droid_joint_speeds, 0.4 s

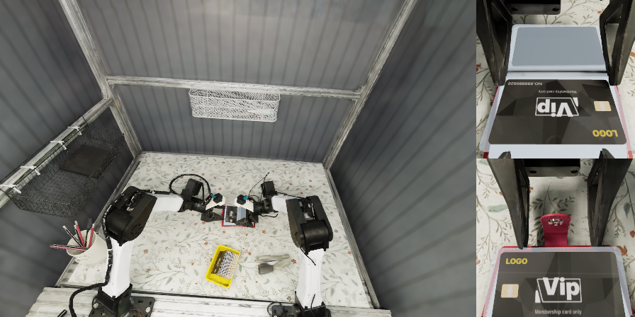R joints 13 121 69 -18 -56 -67, 367 -71 27, -1 85 -53, 100 2 1, 84. L joints -23 122 68 1 52 47, 368 5 26, 2 -86 -50, -100 -2 1, 55. Camera -78 -69 843, 70 1 -71, 5 -100 3

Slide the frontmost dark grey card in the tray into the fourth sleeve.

[0.00, 0.00, 0.00, 0.00, 0.00, 0.01, 0.14, 0.00, 0.00, 0.01, 0.00, 0.00, 0.00, 0.42]
